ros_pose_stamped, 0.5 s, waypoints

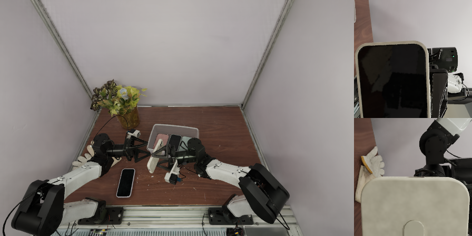R 185 33 225, -6 99 -10, 10 10 99, 76. L 229 84 244, 5 -100 -1, 0 -1 100, 93. Camera -132 -70 871, 66 1 -75, 0 -100 -2
right_pose: {position: {x: 0.1850, y: 0.0330, z: 0.2251}, orientation: {x: -0.017, y: -0.741, z: -0.670, w: 0.054}}
right_gripper: {position: 0.0758}
left_pose: {position: {x: 0.2292, y: 0.0842, z: 0.2443}, orientation: {x: 0.709, y: 0.018, z: 0.015, w: 0.705}}
left_gripper: {position: 0.0931}

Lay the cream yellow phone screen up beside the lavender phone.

right_pose: {position: {x: 0.1813, y: 0.0320, z: 0.2419}, orientation: {x: 0.013, y: -0.723, z: -0.690, w: 0.034}}
right_gripper: {position: 0.0595}
left_pose: {position: {x: 0.2292, y: 0.0842, z: 0.2440}, orientation: {x: 0.709, y: 0.018, z: 0.015, w: 0.705}}
left_gripper: {position: 0.0941}
